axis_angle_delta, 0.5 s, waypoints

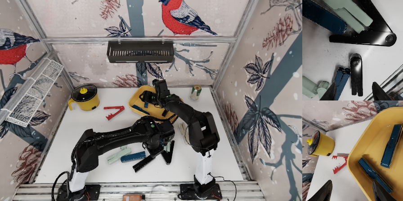R 484 -20 172, 54 62 -56, 21 -75 -63, 59. L 179 -68 102, 6 -4 -100, -85 -53 -3, 51. Camera -128 -54 869, 65 -1 -76, -1 -100 0

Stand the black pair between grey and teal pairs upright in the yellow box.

right position: -0.3 0.2 3.3; rotation: 0.84 -0.37 0.38 7.9; gripper: 6.0
left position: -0.4 0.3 -2.0; rotation: 0.61 0.66 0.44 4.9; gripper: 5.1
